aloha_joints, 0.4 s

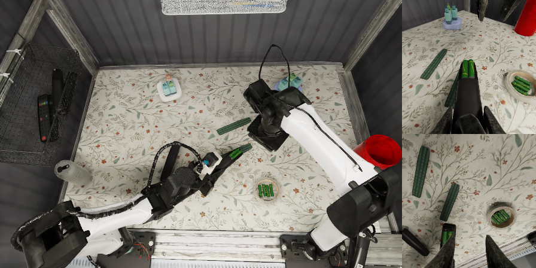R joints 28 101 95 -80 3 70, 298 -149 172, 7 -1 -100, -65 -76 -4, 35. L joints -55 79 26 28 -5 -3, 230 -5 119, 58 -69 -42, -77 -64 0, 34. Camera -1 -3 868, 42 7 -90, 2 -100 -6
[-0.965, 1.378, 0.461, 0.487, -0.091, -0.045, 0.37, 0.497, 1.767, 1.658, -1.393, 0.053, 1.213, 0.39]

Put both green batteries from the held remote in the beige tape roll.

[-0.965, 1.378, 0.461, 0.487, -0.091, -0.045, 0.00, 0.596, 1.932, 1.784, -1.418, -0.067, 1.429, 0.38]
